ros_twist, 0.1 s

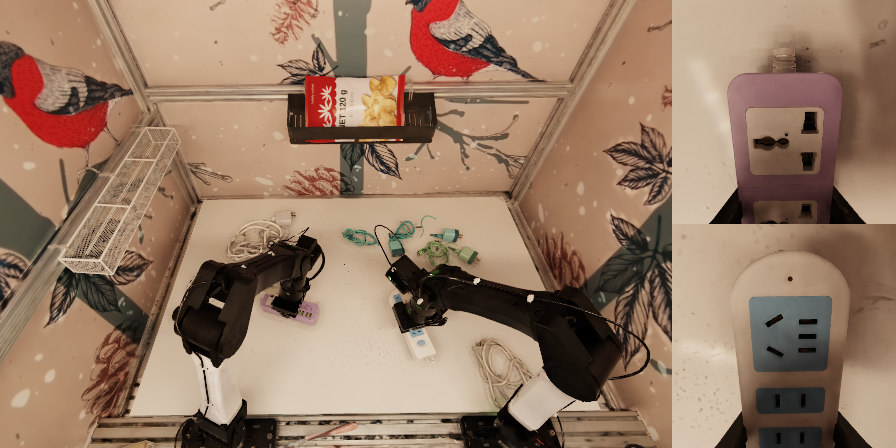R 244 -121 56, 14 3 -99, 27 -96 1, 50. L 303 198 30, 3 16 -99, 95 -30 -2, 48. Camera -119 68 882, 64 0 -77, -1 -100 -1

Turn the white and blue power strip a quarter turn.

right_twist: {linear: {x: -0.071, y: 0.117, z: -0.008}, angular: {x: -0.02, y: 0.00, z: -1.45}}
right_gripper: {position: 0.007}
left_twist: {linear: {x: 0.000, y: 0.000, z: 0.000}, angular: {x: 0.00, y: 0.00, z: 0.00}}
left_gripper: {position: 0.004}
